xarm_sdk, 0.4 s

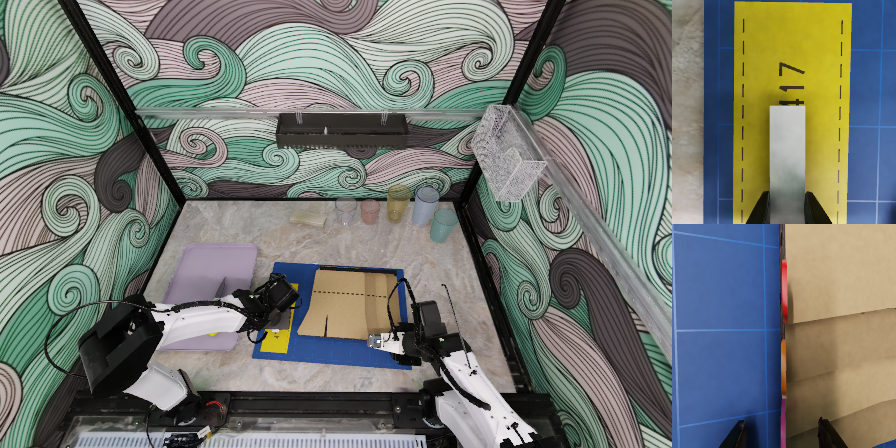R 162 -216 33, 33 40 -85, 94 -6 33, 41. L 237 112 33, 41 -2 -91, -4 -100 0, 18. Camera -127 -68 887, 65 1 -76, 1 -100 0
right.set_servo_cartesian([162.5, -215.9, 32.8, 158.6, -23.4, 95.4])
right.set_gripper_position(363)
left.set_servo_cartesian([237.4, 111.8, 33.4, 180.0, -24.1, -2.2])
left.set_gripper_position(162)

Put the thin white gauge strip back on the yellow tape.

right.set_servo_cartesian([162.9, -201.8, 38.0, 158.9, -23.5, 95.4])
right.set_gripper_position(368)
left.set_servo_cartesian([237.4, 111.9, 33.4, 180.0, -24.1, -2.2])
left.set_gripper_position(108)
